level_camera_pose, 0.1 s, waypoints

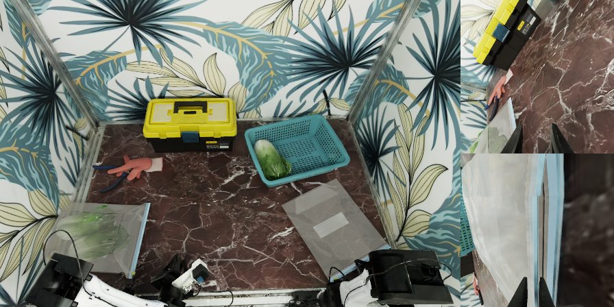R 427 970 219, -21 66 72, 30 75 -60, 12. L -141 849 199, 8 40 91, 61 70 -36, 27. Camera 996, 0 83 56, 100 -1 0
R607742305479566572530575440012 L465712300508540591561570464027

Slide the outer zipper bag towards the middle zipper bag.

R607742305479566572529575440000 L465712300508540591562570463028
